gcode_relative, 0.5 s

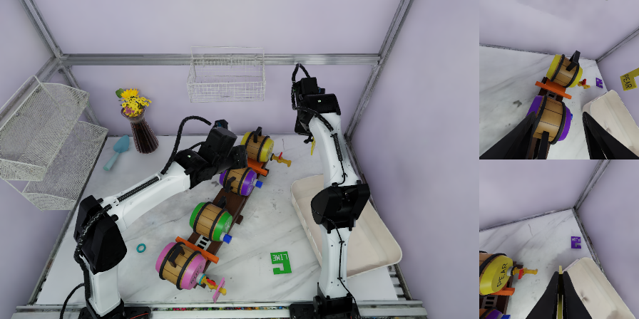R 504 -318 273, 49 -37 -79, -38 -90 19, 4. L 426 -49 239, 70 -36 -61, -16 -92 35, 67. Camera -126 -55 884, 64 -1 -77, -2 -100 0

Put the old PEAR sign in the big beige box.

T1 G91 G1 X-24.4 Y-11.0 Z-33.2 A-3.8 B2.3 C3.2 S0.0
T2 G91 G1 X-58.0 Y35.2 Z32.8 A-7.0 B17.2 C6.7 S67.8
